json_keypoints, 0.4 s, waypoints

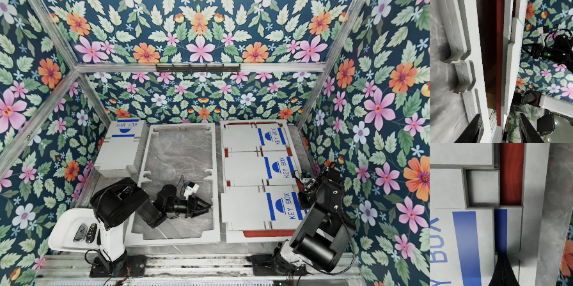R 219 -453 67, 18 -4 -98, 1 -100 4, 0. L 205 -28 64, 1 -97 -24, 2 -24 97, 44. Camera -107 -62 916, 62 0 -79, -1 -100 0
{"right": {"points": [197.2, -447.8, 184.9, 219.2, -442.9, 66.6, 219.3, -462.9, 67.5]}, "left": {"points": [203.8, 88.1, 92.8, 205.6, -36.1, 94.4, 204.2, -20.6, 32.8]}}

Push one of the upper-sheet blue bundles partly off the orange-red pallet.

{"right": {"points": [193.5, -426.7, 185.4, 213.5, -417.8, 67.0, 213.5, -437.8, 67.2]}, "left": {"points": [203.8, 88.1, 92.8, 205.7, -36.1, 94.7, 204.2, -20.7, 33.0]}}
